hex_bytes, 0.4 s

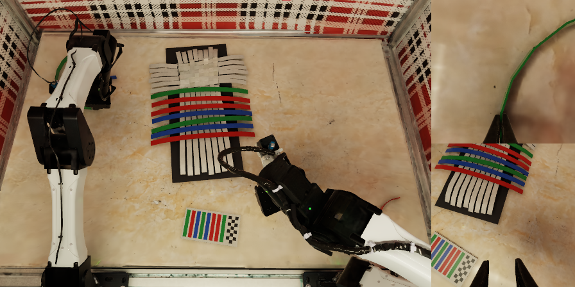R 117 695 221, -24 78 58, 92 -1 39, 31. L -342 845 487, -34 94 -8, -20 1 98, 1. Camera 859, 1 92 40, 100 -1 0

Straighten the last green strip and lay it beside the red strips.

800800800800800800ADC8AB6AB6367487EF7DFFFF
